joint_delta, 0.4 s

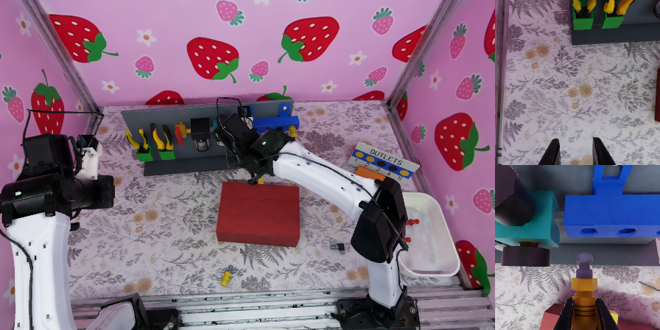R joints 48 116 107 -49 27 36, 401 20 197, 67 6 -74, 6 -100 -2, 18. L joints 14 64 77 -72 7 12, 252 344 263, 50 0 -87, -1 -100 -1, 27. Camera -90 42 874, 55 -4 -84, -5 -100 1

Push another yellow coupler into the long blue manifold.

R490520528485493487482 L500500500500500500501
